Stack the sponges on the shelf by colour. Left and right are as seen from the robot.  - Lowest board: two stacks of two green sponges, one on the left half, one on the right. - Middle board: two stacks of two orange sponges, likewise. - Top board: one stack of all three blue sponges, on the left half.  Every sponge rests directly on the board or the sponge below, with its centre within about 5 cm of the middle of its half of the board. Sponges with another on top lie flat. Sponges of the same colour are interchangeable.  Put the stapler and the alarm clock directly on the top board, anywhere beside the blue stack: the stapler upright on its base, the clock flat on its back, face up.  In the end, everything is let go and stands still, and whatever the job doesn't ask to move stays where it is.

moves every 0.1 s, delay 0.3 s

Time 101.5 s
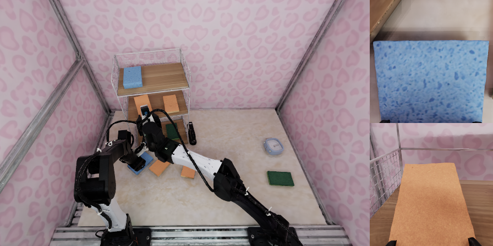C550 R455654396469502595595496531054 L436722365517596523577501437062

hold
hold
R501502501
R501502500
R501502500
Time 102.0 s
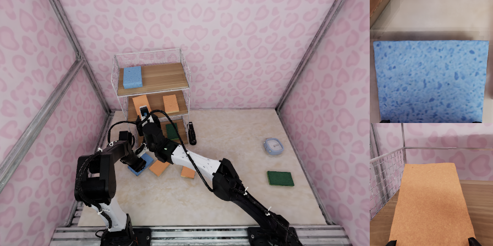C550 R453655397467500594594496533054 L436723365516596522578501437062

R501502500
R501502500
R501502500
R501502500
R501502500499501500524 L500500500500500500524
R501502500499501500524 L500500500500500500524
R501502500499501500521 L500500500500500500521
R501503500
R501503500
R501503500
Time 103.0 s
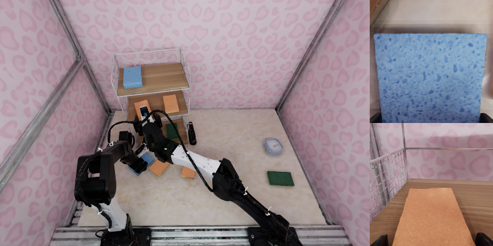C550 R453655397467500594594496533077 L436723365516596522578501437084

R501500492 L500494500
R503498484 L500489500
R506497478 L499484500501500499500
R509495476 L498478502
R510491472498503499500 L499471505508500496500
R512487469497505499500 L499465507514500492500
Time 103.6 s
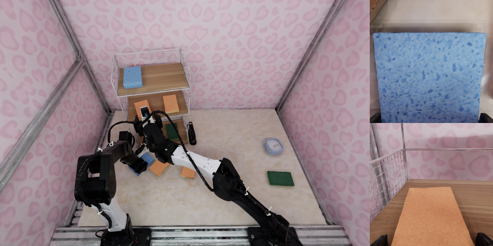C550 R454655396467500594594497533077 L436723364516596521578500437084

R517491463494509499500 L499465506517500490500
R522493459493512500500 L500471501516501489500
R524484463495512502500 L503478502513503490500
R528480466496512504500 L503479503513503490500
R532482469496513505500 L502479503514504490500
